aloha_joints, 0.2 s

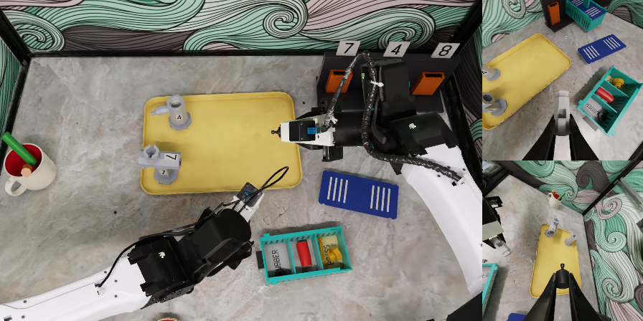R joints 14 93 82 -39 -48 -75, 359 -84 269, 25 83 -51, 87 4 49, 18. L joints -59 81 51 -17 -17 -14, 234 -2 148, 58 -42 -70, -62 -78 -5, 20. Camera 3 2 901, 43 -1 -90, 0 -100 0
[-1.035, 1.418, 0.896, -0.304, -0.298, -0.238, 0.21, 0.245, 1.615, 1.432, -0.687, -0.842, -1.311, 0.19]

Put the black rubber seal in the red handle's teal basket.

[-1.187, 1.622, 1.167, -0.612, -0.539, -0.645, 0.00, 0.243, 1.622, 1.429, -0.662, -0.836, -1.311, 0.00]
